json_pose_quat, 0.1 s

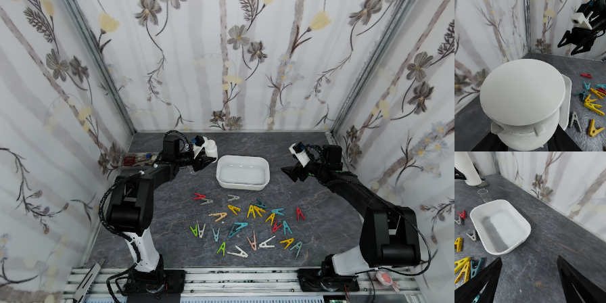R 404 -214 166, 63 58 -51, 71 -70 8, 83. L 445 118 172, 40 -88 -28, -91 -40 -4, 46. Camera -127 56 891, 64 -1 -77, -1 -100 0
{"right": {"position": [0.404, -0.214, 0.166], "rotation": [0.157, -0.794, -0.355, -0.468], "gripper": 0.083}, "left": {"position": [0.445, 0.118, 0.172], "rotation": [0.314, 0.662, -0.448, 0.513], "gripper": 0.046}}

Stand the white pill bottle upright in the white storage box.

{"right": {"position": [0.400, -0.194, 0.171], "rotation": [0.192, -0.776, -0.408, -0.441], "gripper": 0.082}, "left": {"position": [0.438, 0.082, 0.156], "rotation": [0.352, 0.647, -0.480, 0.476], "gripper": 0.030}}
